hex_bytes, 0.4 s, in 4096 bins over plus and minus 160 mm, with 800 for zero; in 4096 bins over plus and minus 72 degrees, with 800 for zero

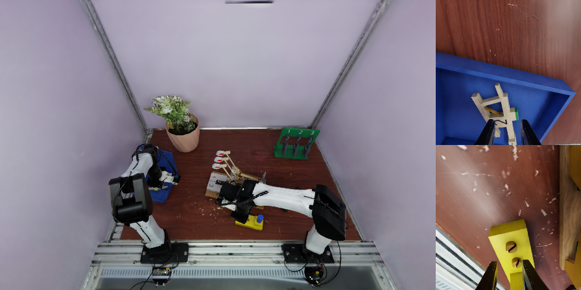R 95 818 262, 0 100 0, 48 0 88, 24. L -304 815 422, 0 100 -1, -11 -1 -99, 24. Camera 884, -1 77 64, 100 1 0

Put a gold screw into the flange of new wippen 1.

8238258C97F581D810B5F800800800800800800B87
